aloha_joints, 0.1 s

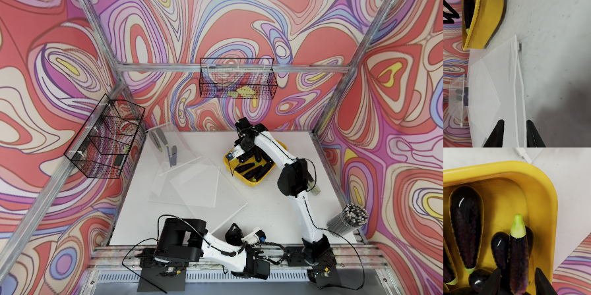R joints 29 140 139 -70 0 -98, 479 -40 111, 28 16 -95, 76 57 32, 37. L joints -100 109 61 -55 -57 -35, 96 10 67, 85 -1 -53, -50 -32 -80, 22. Camera -137 73 892, 64 -1 -77, -1 -100 0
[-1.740, 1.898, 1.064, -0.966, -0.997, -0.604, 0.24, 0.505, 2.448, 2.422, -1.215, -0.007, -1.714, 0.41]

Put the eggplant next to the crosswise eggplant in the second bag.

[-1.788, 1.959, 0.983, -1.035, -1.182, -0.753, 0.24, 0.505, 2.448, 2.422, -1.215, -0.007, -1.714, 0.41]
